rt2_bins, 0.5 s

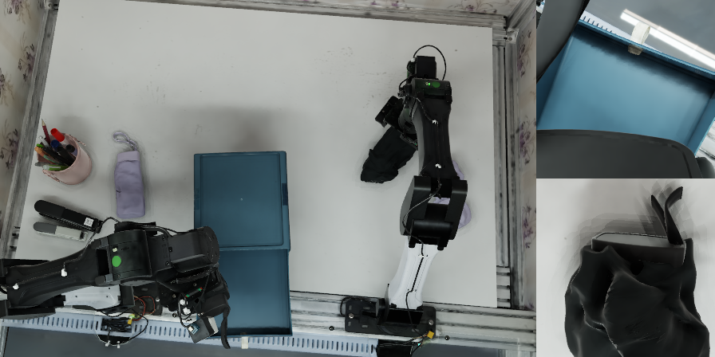R 410 -306 75, 0 0 -100, -55 -83 1, 87. L 3 76 307, -21 -43 -88, -50 82 -28, 55. Camera -83 -37 1455, 26 2 -97, 8 -100 0

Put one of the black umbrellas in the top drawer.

0 128 128 128 128 128 128 5 108 114 101 148 137 79 216
